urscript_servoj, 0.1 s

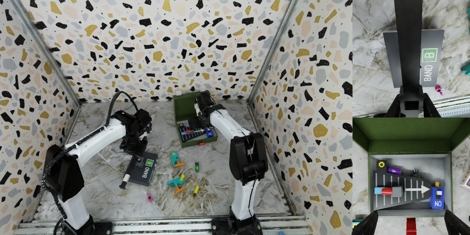R joints 15 112 90 -43 1 3, 458 -193 134, 44 8 -90, 19 -98 0, 92. L joints -34 107 92 -77 -1 -17, 283 115 146, -1 1 -100, -30 -96 -1, 27. Camera -119 -55 884, 64 -2 -77, -3 -100 0
servoj([0.2603, 1.9509, 1.5744, -0.7529, 0.0151, 0.0485]) # right
rq_move(2) # right
servoj([-0.5965, 1.8636, 1.6132, -1.3482, -0.0097, -0.2987]) # left
rq_move(181) # left

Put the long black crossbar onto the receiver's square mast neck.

rq_move(0) # right
servoj([-0.6033, 1.8595, 1.6204, -1.3556, 0.0023, -0.3146]) # left
rq_move(212) # left
